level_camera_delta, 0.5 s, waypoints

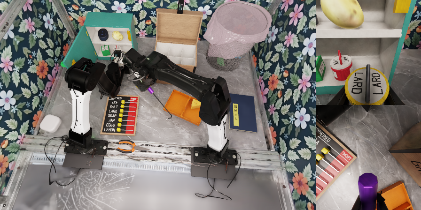R -57 706 475, -11 93 35, 75 -15 64, 18. L -193 798 711, 12 10 99, 99 0 -12, 46. Camera 878, 0 89 46, 100 0 0

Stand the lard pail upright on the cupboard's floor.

R522591465462487480483 L500500500500500500495
